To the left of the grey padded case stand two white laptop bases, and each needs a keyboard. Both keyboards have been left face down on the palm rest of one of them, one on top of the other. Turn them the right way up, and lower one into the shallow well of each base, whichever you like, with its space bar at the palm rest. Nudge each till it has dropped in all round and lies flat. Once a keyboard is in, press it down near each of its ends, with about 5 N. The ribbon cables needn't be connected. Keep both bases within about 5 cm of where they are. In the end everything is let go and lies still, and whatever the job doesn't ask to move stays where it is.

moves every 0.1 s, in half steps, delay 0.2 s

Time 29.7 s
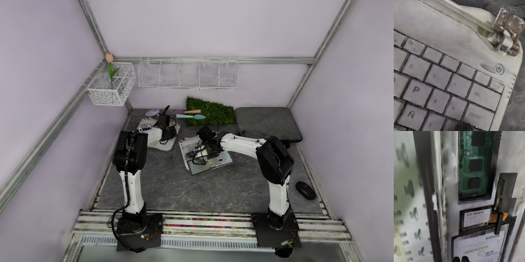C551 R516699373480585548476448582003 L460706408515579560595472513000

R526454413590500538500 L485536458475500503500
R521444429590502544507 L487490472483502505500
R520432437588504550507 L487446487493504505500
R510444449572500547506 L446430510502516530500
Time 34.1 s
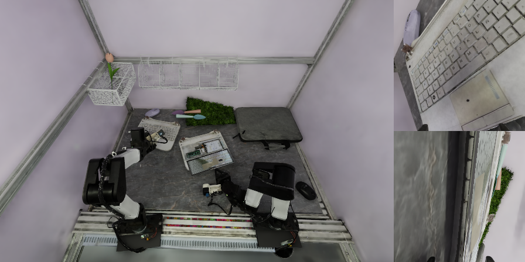C551 R526708343460533586485406530035 L433690388502565576553564444050

hold
hold
hold
R497500513502504501500
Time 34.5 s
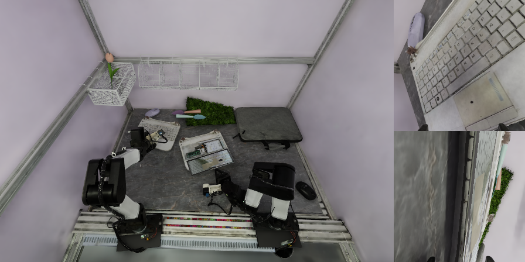C551 R527708344461533586485406530035 L434689389502564577553565445050

R493500528502506504500
R490502541502510504500
R485506544502510504500
R482508542502508504500
R483510540502508504500
R484508536500506503500
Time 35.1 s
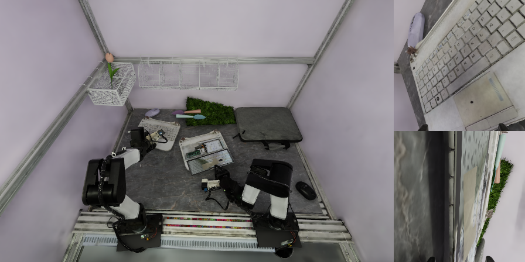C551 R526708351466531589489405529035 L434689389502564577553565445050

R485504529500506503500
R488502516500502500491
R492508507498500499491
R496506502498500496476
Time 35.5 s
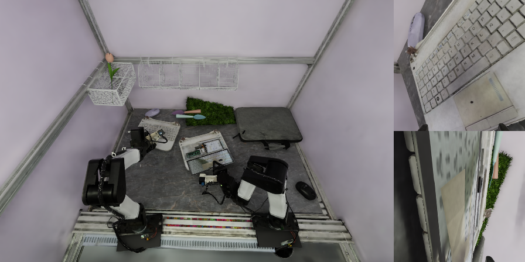C551 R524707356469529590493404528032 L434689389502564577553565445050

R496502502498500496481
R490496500498496496484
R487494497497490495492
R500494490492488488495
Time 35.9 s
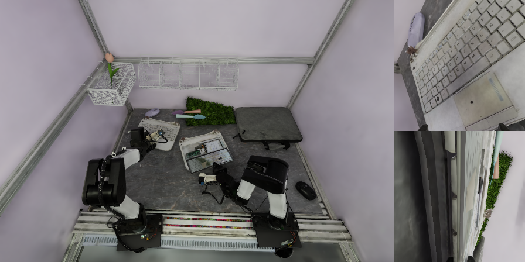C551 R524705356470528591494404527006 L434689389502564577553565445050

R517502482483490479500
R514458488478500511500
R501420498477512545500
R486392512474524584497
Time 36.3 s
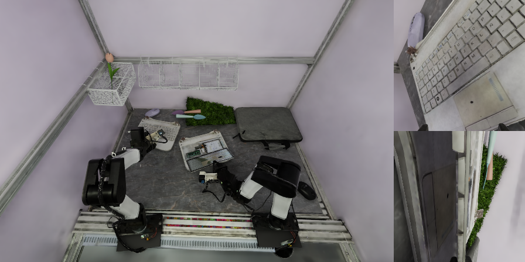C551 R525700355468532589491405530003 L433689389502564577553565445050

R475384521471532607497
R472398526465534618497
R476412524460534624497
R477426525457534627497
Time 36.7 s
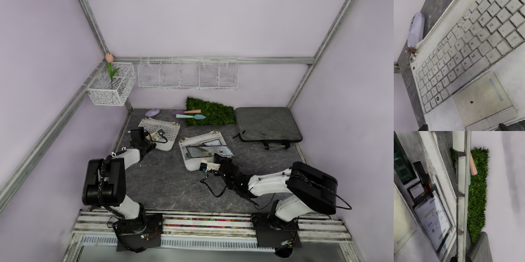C551 R523680358468525591538415537003 L433689389502564577553564445050

R477430525458534630497
R476438524458534633497
R476442524458534636497
R476450524457536637497
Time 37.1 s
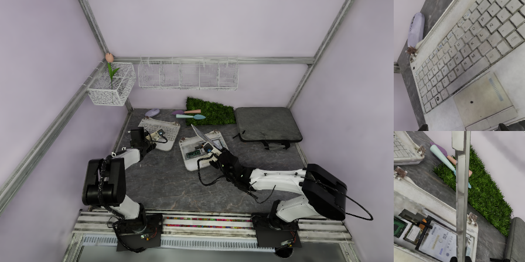C551 R521671363471525593583459537003 L433689389502564577553564445050

R474456526457536637497
R472470529455536636497
R471488530452536633497
R468512531449536631497
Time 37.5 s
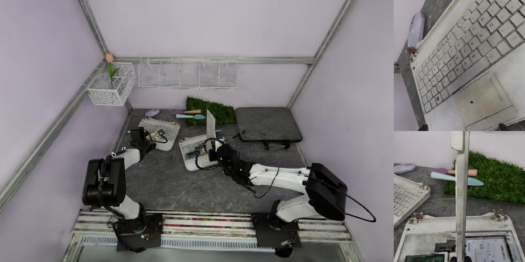C551 R520664366474526593595524520003 L433689389502564577553564445050

R468526531449538631497
R464546533448540630497
R461560536449542628497
R460588540452538608497
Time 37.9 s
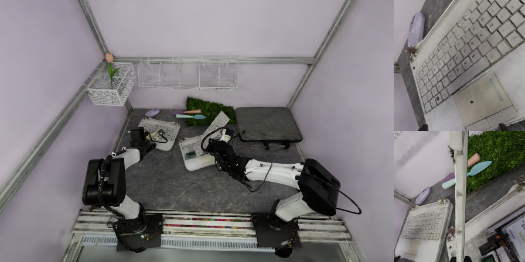C551 R518670371477534591566574489003 L433689389502564577553565445050

R462604541457536589497
R467596538467526563497
R472578532478520544497
R474530523491510531497
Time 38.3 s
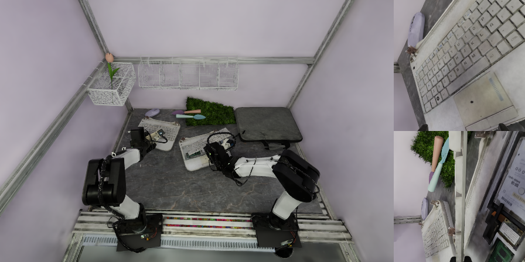C551 R516691375480549585529586457004 L433689389502564577553565445050

R474496520501506524497
R479486514503502515497
R480486515504500511497
R482488513504500508497
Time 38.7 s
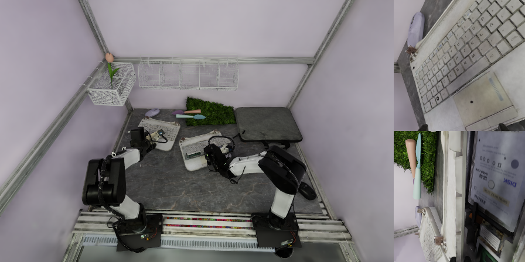C551 R515696376480552583518586451004 L433689389502564577553564445050

R482488513504500508497
R484492510503500505497
R491496505
hold
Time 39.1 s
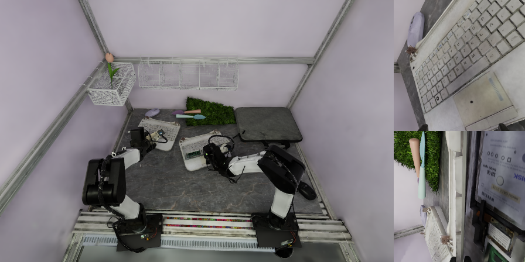C551 R513695378478550584515587452004 L433689389502564577553564445050

hold
hold
R496504499502498501497
R493508499502496504497
R495518496502496501497
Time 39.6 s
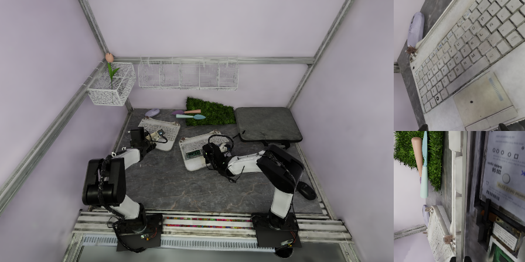C551 R513695378478549584514587453004 L433689389502564577553564445050

R498528493498496499497
R503526492
R506522489497498495497
R507516491497498495521
